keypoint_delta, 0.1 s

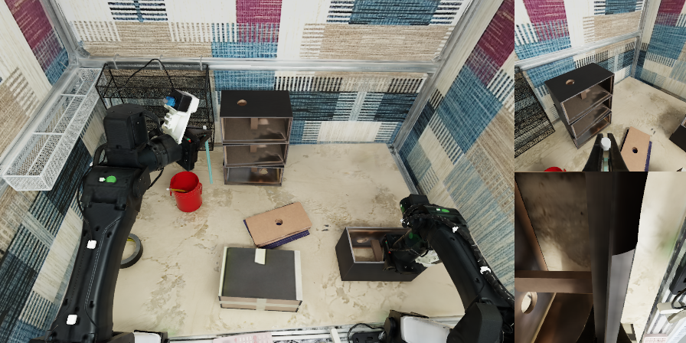R 383 779 320, -12 99 -1, 1 -1 -100, 9. L -99 444 474, 63 25 73, 76 -1 -65, 4. Camera 888, 2 77 64, 100 -3 0

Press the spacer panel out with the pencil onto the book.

R500504501502501493502501511 L500500500497500503504500497
